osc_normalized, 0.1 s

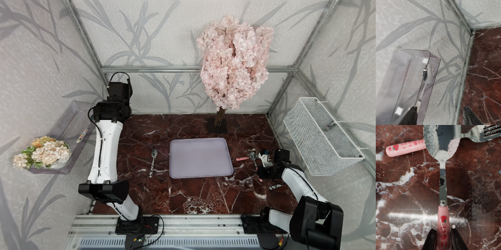R 241 -339 54, 34 13 -93, 3 -99 -13, 14. L 382 407 403, 53 65 -55, 25 -74 -63, 52. Camera -101 56 890, 64 0 -77, 0 -100 -1

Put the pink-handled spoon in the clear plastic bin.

[0.012, 0.045, 0.013, 0.032, -0.007, 0.018, 1.00, -0.006, -0.046, -0.017, -0.036, -0.009, -0.009, -0.12]
